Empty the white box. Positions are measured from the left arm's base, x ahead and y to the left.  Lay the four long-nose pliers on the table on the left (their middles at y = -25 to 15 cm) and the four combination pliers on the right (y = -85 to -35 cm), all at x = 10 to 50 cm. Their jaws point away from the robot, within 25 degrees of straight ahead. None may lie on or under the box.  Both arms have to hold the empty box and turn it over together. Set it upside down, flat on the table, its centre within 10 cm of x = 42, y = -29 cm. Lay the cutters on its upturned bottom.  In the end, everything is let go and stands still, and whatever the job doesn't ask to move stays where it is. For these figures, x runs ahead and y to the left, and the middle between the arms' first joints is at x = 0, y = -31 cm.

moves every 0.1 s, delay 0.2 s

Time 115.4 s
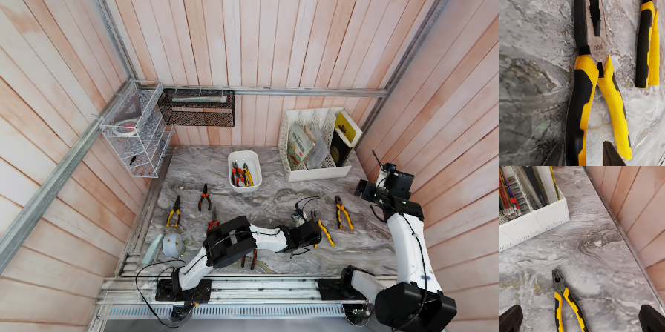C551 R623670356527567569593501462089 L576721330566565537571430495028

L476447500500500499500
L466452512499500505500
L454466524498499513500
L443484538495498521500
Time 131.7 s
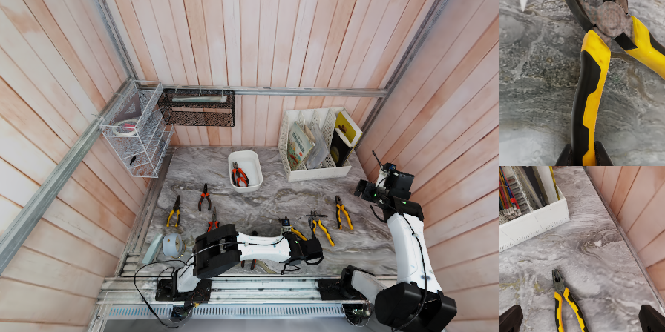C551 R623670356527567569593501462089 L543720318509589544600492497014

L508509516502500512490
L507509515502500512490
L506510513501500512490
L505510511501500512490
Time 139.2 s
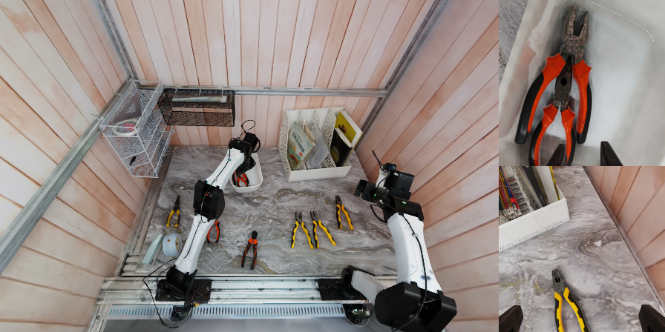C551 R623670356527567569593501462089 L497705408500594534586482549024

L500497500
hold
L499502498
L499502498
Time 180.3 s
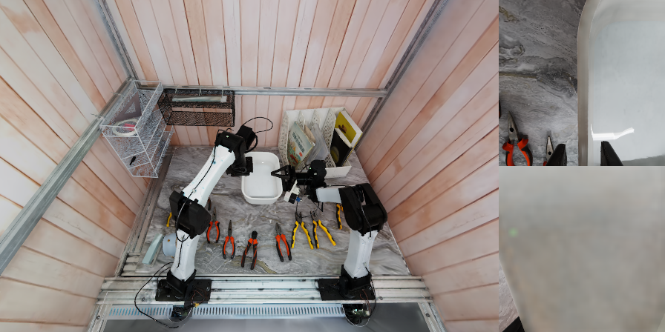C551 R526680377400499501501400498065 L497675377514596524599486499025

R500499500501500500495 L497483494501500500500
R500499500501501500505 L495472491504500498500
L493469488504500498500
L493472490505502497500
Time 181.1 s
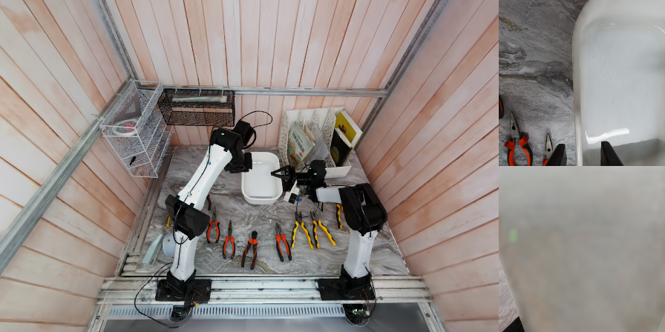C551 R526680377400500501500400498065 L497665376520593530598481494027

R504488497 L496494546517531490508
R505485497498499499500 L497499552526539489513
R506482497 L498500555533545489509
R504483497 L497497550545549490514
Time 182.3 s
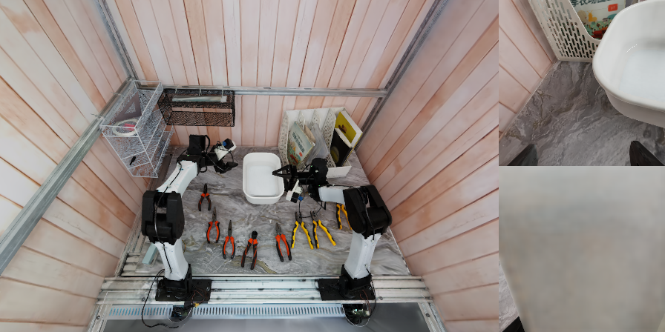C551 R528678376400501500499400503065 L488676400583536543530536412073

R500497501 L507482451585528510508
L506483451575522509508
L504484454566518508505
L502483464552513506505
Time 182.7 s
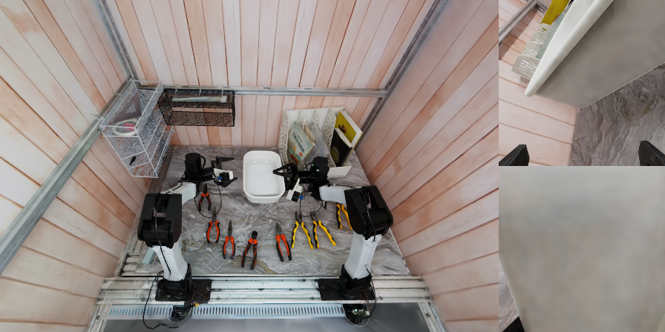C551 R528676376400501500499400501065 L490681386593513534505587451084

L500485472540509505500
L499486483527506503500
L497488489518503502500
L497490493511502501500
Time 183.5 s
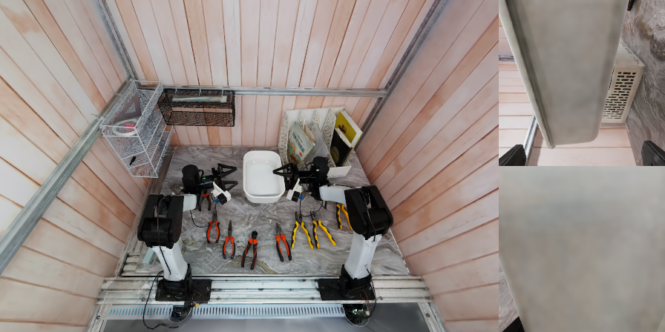C551 R528676376400501500499400501065 L491678378597503525498600495088

L498496498
L499498498
hold
hold
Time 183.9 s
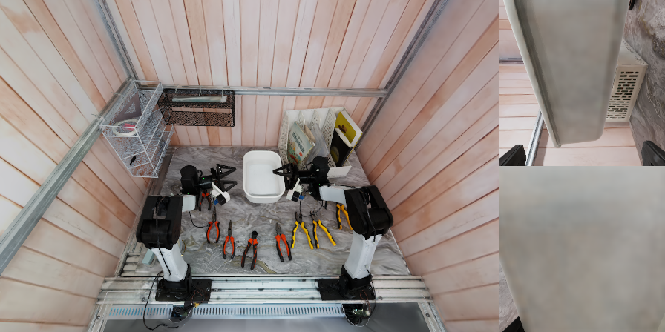C551 R528676376400501500499400502065 L491677377597502525498600498088

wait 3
L509499501500504500500
L518498502500508500500
L527496502500513500500
L534498504499516500500
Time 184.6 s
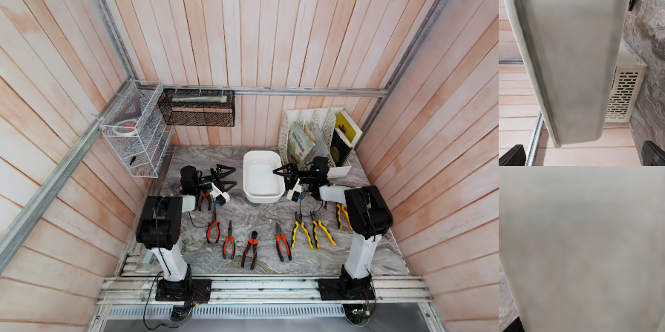C551 R528676376400501500499400502065 L491676376597502524498600499088

L535504503496516501500
L533508502495516501500
L528509501495514501500
L524509501496512501500
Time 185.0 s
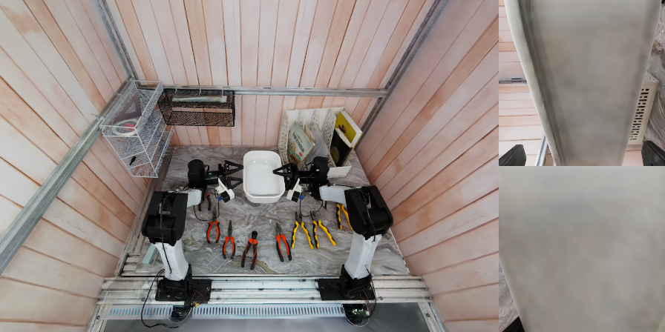C551 R528676376400501500499400502065 L501673377600501509498600502088

L518509499495509501500
R498501499 L513509498496506501500
R498501499 L507508501497503500495
R498501499 L505508503497502500495
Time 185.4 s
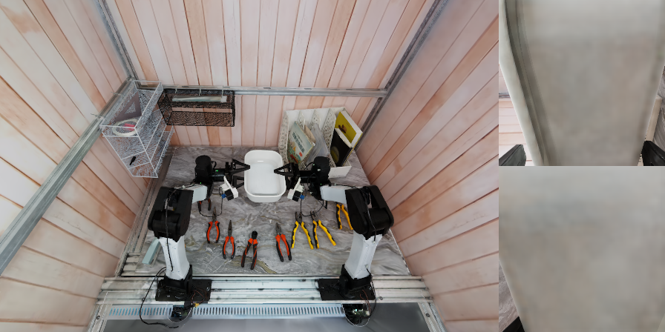C551 R529676377400501501499400502065 L506674376600502500498600501088

R498501499 L505507503497502500495
R498501499 L505507503497501500490
L505505502498501500495
L504502501499501500490
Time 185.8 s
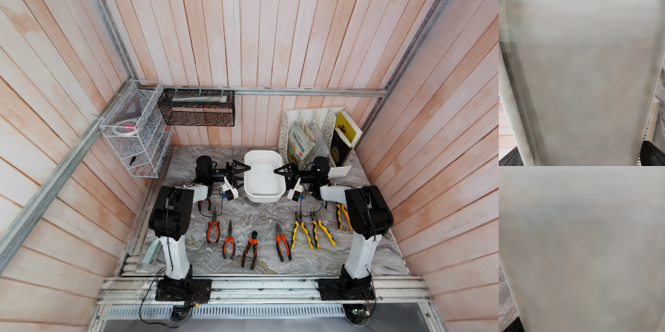C551 R529676376400501500499400502065 L506675376600502499498600499081

L502500501500500500490
L501499501500500500490
R500501500497500500500 L500500501497500500490
R500501500495500500500 L500500501495500500490
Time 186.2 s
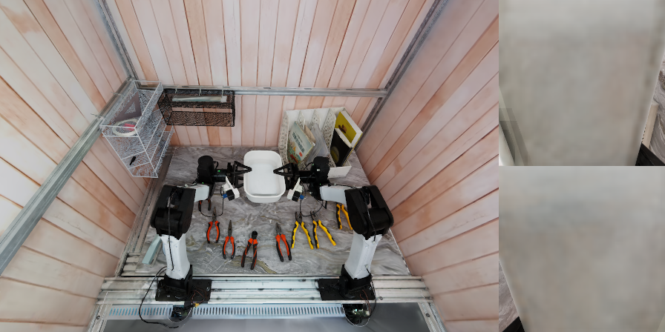C551 R528676376400501500499400501065 L507676376600502498498600498069

R499501500488500500500 L499500501489500500490
R499501500483500500500 L498500501484500500495
R498501500475500500500 L498500501476500500495
R497501500469499499500 L497500502470500500495
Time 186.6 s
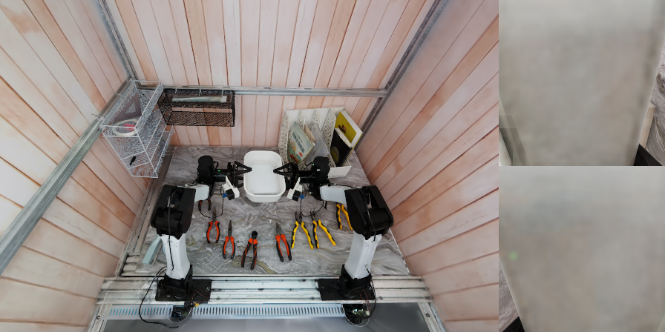C551 R528676376400500500500400509065 L507676376600502498498600490066

R496501501461500499500 L496501502462499500505
R495502501455500499500 L495501502455499500500
R494503500448500499500 L494502501448500499500
R493503501443500499500 L494502501443500499500
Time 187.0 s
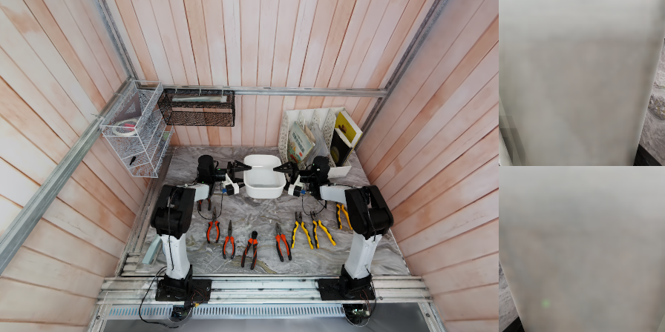C551 R528675376400500500500408539065 L507675376600501497498592460066

R492503501438500499500 L493502501438499499500
R491503502434500499500 L493502502434499499500
R491504502431500499500 L492503502431499500500
R491504502429500499500 L492503502429499500500
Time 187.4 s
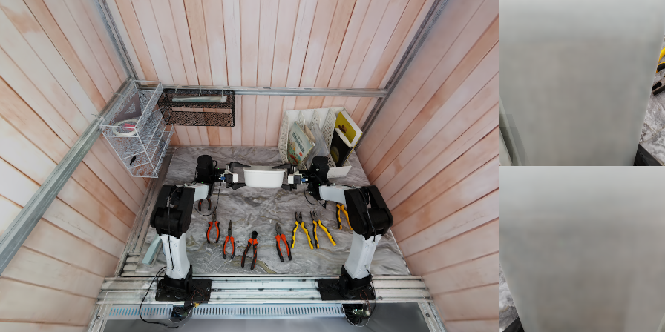C551 R527675376400499500500443582065 L506675376600500496497557418066

R491506503427500499500 L492505502427499500500
R491508503427500499500 L492507501427499499500
R490513503428500499500 L492511501428498499500
R490518502429500499500 L491516501429498499500
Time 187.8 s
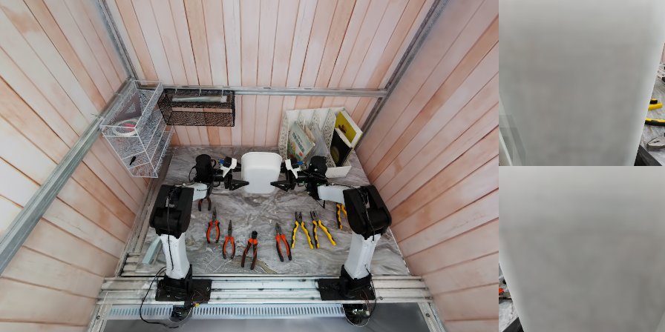C551 R525675376400499501501508600065 L504675376600499496496492400066

R490525502431500499500 L491522500431498500500
R490529502434500499500 L491527500434498500500
R491534501438500498500 L492531500439498500500
R491537501442500498500 L492534501443497500500
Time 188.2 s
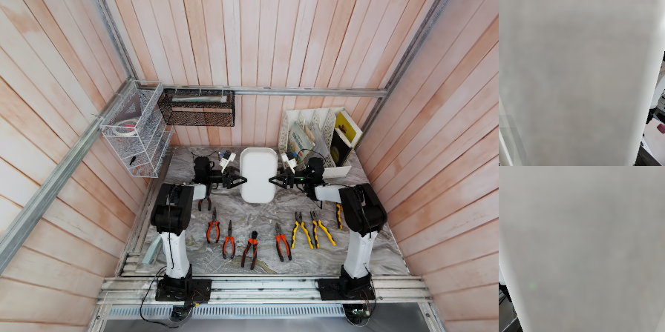C551 R523679377400499501500568574065 L502679376600498496496432427066

R492539501448501498500 L492536501449497500500
R492541500453501499500 L493537501453496500500
R493541500460502499500 L493538501460496500500
R493541499465502499500 L493538500465496500500
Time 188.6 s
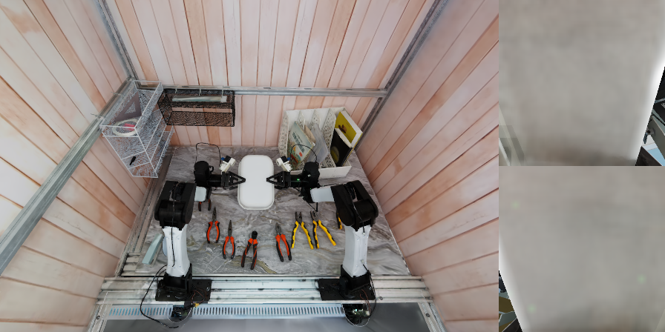C551 R521688377400499500499595532065 L500688377600498496497405469066

R494538499474502498500 L494536500474497500500
R494536498481502499500 L494534500481497500500
R495532498487501499500 L495530500487497500500
R495529498492501499500 L495526500492497500500
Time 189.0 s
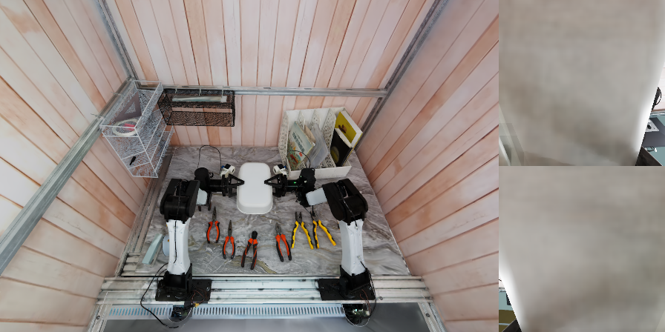C551 R520698377400500501500600505065 L499698377600498497498400495066

R496522499495501499500 L496520500495497500500
R496517499497501499500 L496515500497497500500
R496513499 L496511501497497500500
R497511499 L496509501498497500500
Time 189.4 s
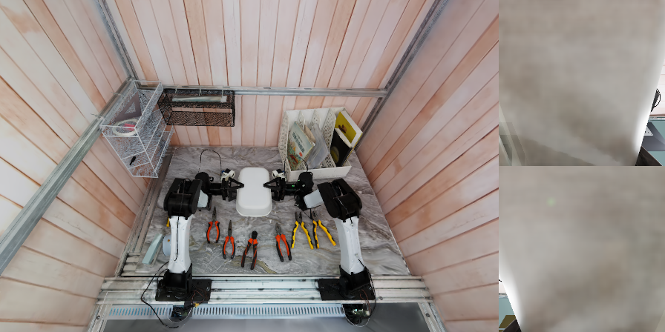C551 R520703377400500501500600500065 L499703377600498498498400500066

R497510500 L496508501498497500500
R497510500 L496508501498497500500
R497510500 L496507501498497500500
R497509500 L496507501498497500500
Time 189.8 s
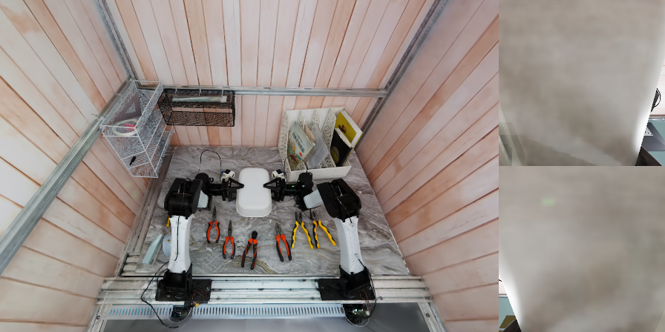C551 R520704377400500501500600499065 L499704377600498498498400501066

R497508500 L497506501498497500500
R498507500 L498505501498497500500
R499506500 L499504502
R500504501 L500502502
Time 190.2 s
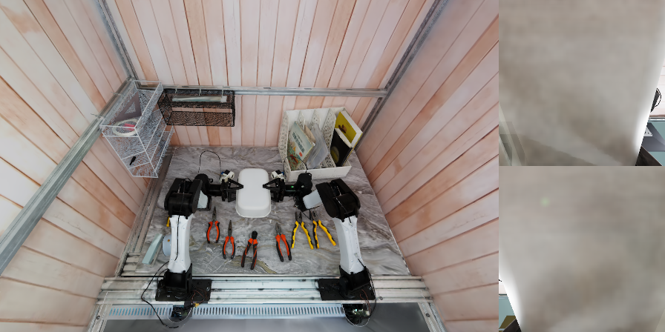C551 R519705377400500501500600499065 L498705376600498498498400501066

R501503501 L500501503
R501502501 L500501503
R501502501 L500500503
R501502501 L500500503
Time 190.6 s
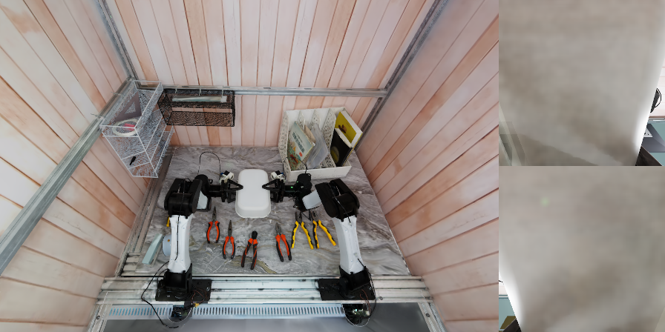C551 R519706377400500501500600498065 L498705376600498499498400502066

L500500503
L500500503
L500500502
L500499502
L500499502
hold
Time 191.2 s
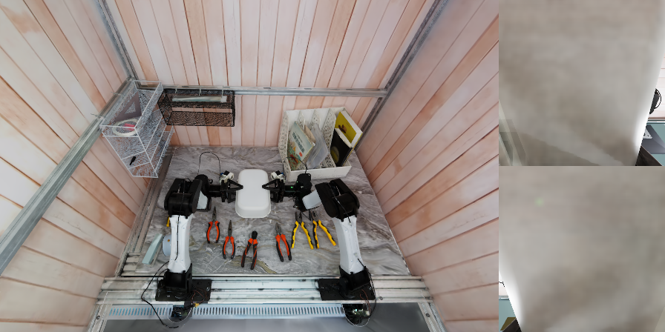C551 R519706377400500501500600498065 L498706377600498499498400502066

hold
hold
R501501499501500500490 L500499501500500500518
L500499501500500500518
R501499497 L500498496502503500513
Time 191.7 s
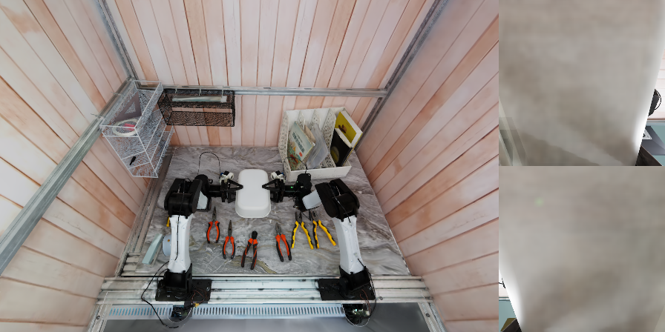C551 R519706378400501503501600498065 L498706378600498503498400504071

R500497496501497501490 L501498491503506501500
R500496496501497501490 L501497491504506501500
R500496497 L501497491504506500500
R500496497 L498494492505505500500
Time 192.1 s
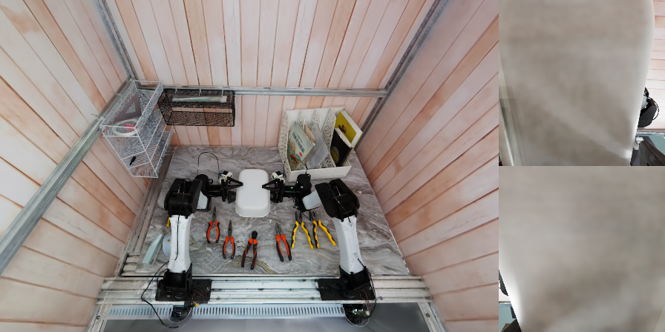C551 R519707378400501505501600497065 L498707379600499506499400506083

R500496498 L495493494504504500500
R500497499 L488495496503499501500
R500498499 L482495498502495503500
L477494499502488506500
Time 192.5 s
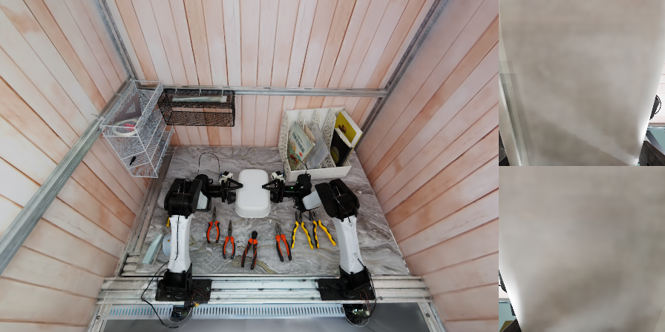C551 R519706377400501503501600498065 L497707378600499502499400505083

L476494501502484509500
R500500501 L480499502500483512500
R500501501500500498490 L483506502498484514500
R499504501500500496490 L490509500496488518500
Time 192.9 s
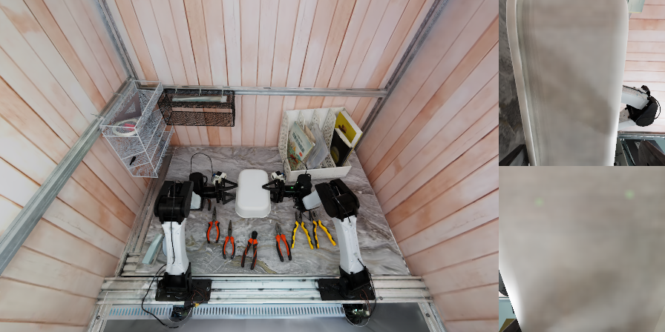C551 R519706377400500502500600498065 L490704377599505515505400503083

R498505501500500494490 L494510498495491521500
R498504501501500493490 L496509496493494525489
R497500502503500492490 L498506496492496529489
R496497503504501491490 L500505494491498531484
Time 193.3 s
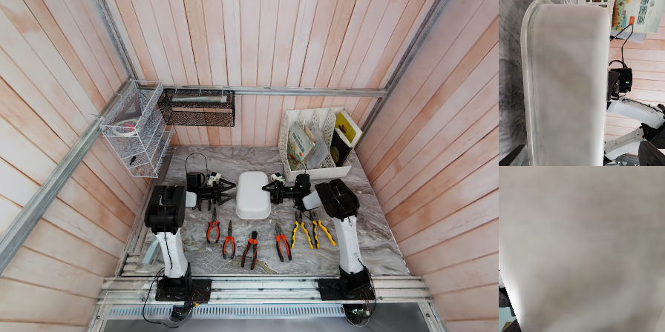C551 R519711376400505502505600494065 L487706378594523525521403508080

R495499503504501490490 L501506490490499532490
R494498502504500488514 L503509489489499532488
R493499502502501486514 L504510490488499533492
R494501500501501486516 L506508491490500529492
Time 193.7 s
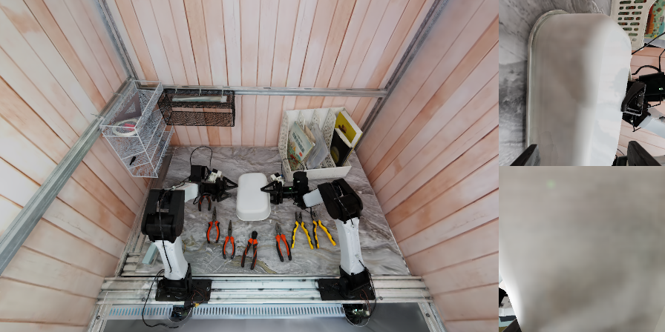C551 R518711377401513502513599497068 L488707378583550524548413514063

R495501499501501486506 L506506493491500525495
R497499498501500489505 L502509494494499517500
R499499498500500491500 L498513495495499511500
R500497498500500494500 L497515496496498507500
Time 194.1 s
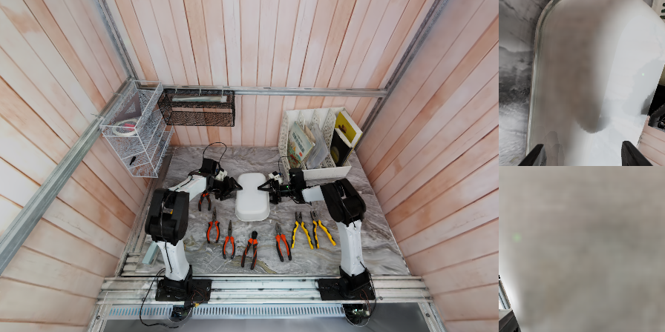C551 R516713378403525502525597497084 L492709377569570520567428518056

R501496498500500496500 L498515497497499504500
R502495498500500497500 L499513497497499503500
R504494498500500497500 L500511496497500502500
R508494498500499497500 L500508497497500502500
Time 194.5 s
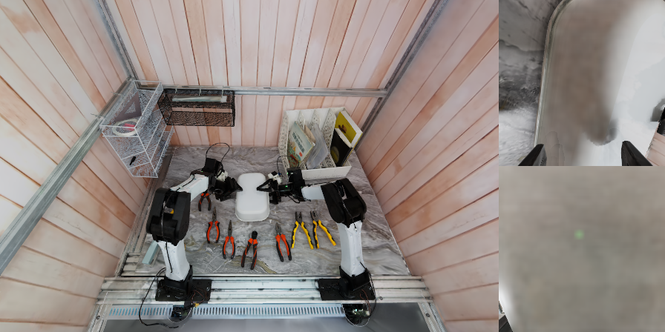C551 R516713377404528502528596498085 L491711377566573520570431519056

R512494498501499497500 L501507497
R517494498501498496500 L501507497
R522494498501497496500 L501506497
R528494498502497495500 L501505497
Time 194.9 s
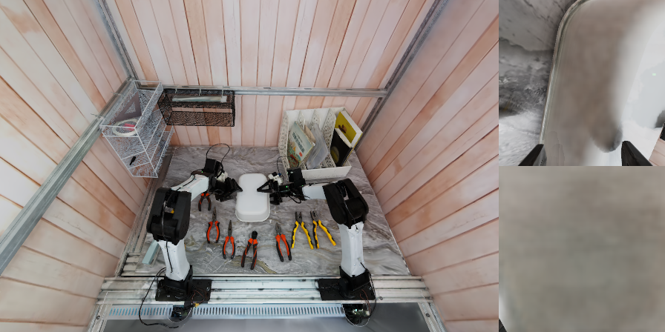C551 R517713375405532500532595497085 L491712377565573519571432520056

R530494496502496495500 L500503497
R523483488501498491500 L497483497502501503500
R515472483501500488500 L493464496505503506500
R511457476501504482500 L494451487509505510500
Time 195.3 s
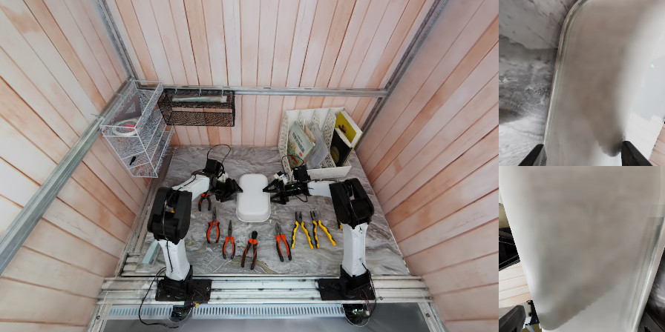C551 R526713375408539499539592497085 L491713376564574518571433521056

R510450471501507477500 L497440478514507512500
R525456468502509471500 L503443462515509515505
R540466468503511466500 L505453450514510518505
R565478474506512462500 L508476435510510521508
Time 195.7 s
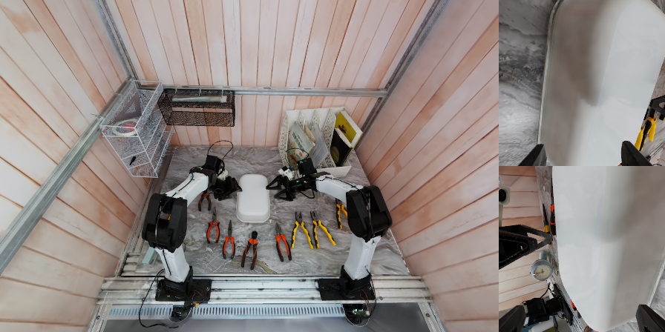C551 R528695368416555506555584502085 L491699370558579522579439510056

R581483477510511460500 L509495425506509524506
R591485478513510459500 L511512423504508527507
R597484479515510458500 L511519426504507529505
R595484479516508458500 L509522434505505529507
